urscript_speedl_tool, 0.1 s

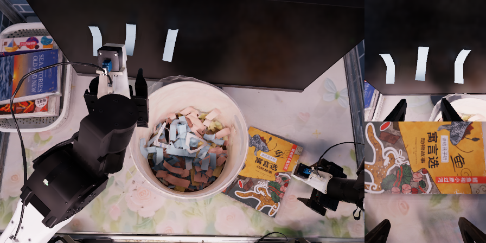R 351 868 38, -37 91 16, 43 2 90, 89. L -105 515 222, 6 42 91, 100 1 -7, 44. Camera 938, 0 97 25, 100 0 0

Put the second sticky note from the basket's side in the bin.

speedl(in_tool([0.001, -0.015, 0.006, 0.06, 0.01, 0.02]), a=5) # right
rq_move(0) # right
speedl(in_tool([0.010, 0.002, 0.079, -0.05, -0.07, 0.05]), a=5) # left
rq_move(127) # left
